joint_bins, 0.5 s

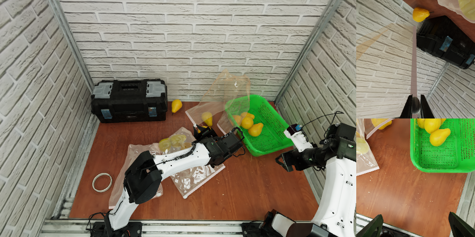R joints -31 64 77 -83 -23 -48, 216 -359 254, 46 17 -87, 35 -94 0, 90. L joints -62 120 104 -46 -76 92, 362 -20 234, 90 37 -22, -43 79 -43, 10. Camera -120 64 895, 63 0 -78, 0 -100 1

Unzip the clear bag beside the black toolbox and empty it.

128 128 128 128 128 128 255 129 95 92 173 148 100 0
